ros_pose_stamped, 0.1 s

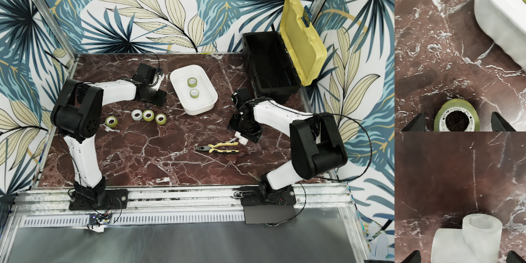R 245 -240 37, 15 -6 -99, -51 -86 -3, 79. L 439 115 34, 48 -21 -85, -40 -92 0, 64. Camera -174 -34 842, 47 -2 -88, -3 -100 1
right_pose: {position: {x: 0.2449, y: -0.2400, z: 0.0368}, orientation: {x: 0.960, y: -0.267, z: 0.081, w: 0.008}}
right_gripper: {position: 0.0792}
left_pose: {position: {x: 0.4390, y: 0.1155, z: 0.0339}, orientation: {x: 0.942, y: -0.195, z: 0.269, w: 0.057}}
left_gripper: {position: 0.0644}

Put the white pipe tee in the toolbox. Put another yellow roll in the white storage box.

right_pose: {position: {x: 0.2447, y: -0.2412, z: 0.0231}, orientation: {x: 0.958, y: -0.274, z: 0.079, w: 0.012}}
right_gripper: {position: 0.0798}
left_pose: {position: {x: 0.4351, y: 0.1176, z: 0.0198}, orientation: {x: 0.942, y: -0.196, z: 0.267, w: 0.056}}
left_gripper: {position: 0.0642}
